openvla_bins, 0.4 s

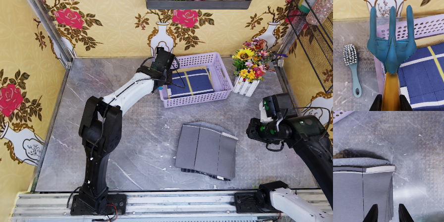R 313 77 737, -7 15 99, 96 27 3, 27. L -24 -158 907, 4 -22 97, 100 3 -3, 22. Camera 839, -1 -51 -86

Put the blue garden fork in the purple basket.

128 128 128 128 128 128 79 173 123 130 133 156 178 0
